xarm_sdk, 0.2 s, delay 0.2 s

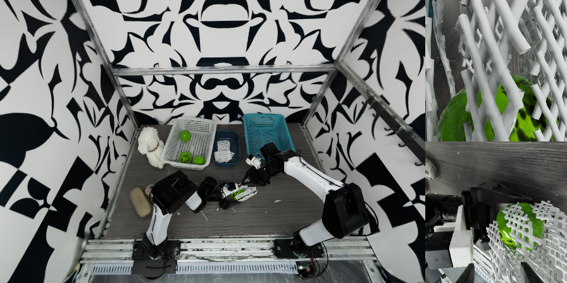R 244 -96 135, -8 63 -77, 11 -76 -64, 43. L 232 -58 24, 13 -93 -35, -99 -14 0, 67. Camera -127 63 907, 63 0 -78, -1 -100 0
right.set_servo_cartesian([244.4, -96.2, 135.3, -140.5, -0.3, 7.8])
right.set_gripper_position(399)
left.set_servo_cartesian([231.9, -57.6, 24.3, 179.8, -69.6, -81.9])
left.set_gripper_position(621)

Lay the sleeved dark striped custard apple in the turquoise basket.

right.set_servo_cartesian([243.6, -91.2, 126.1, -140.4, 0.3, 7.6])
right.set_gripper_position(411)
left.set_servo_cartesian([231.9, -57.6, 24.3, 179.7, -69.5, -81.7])
left.set_gripper_position(533)
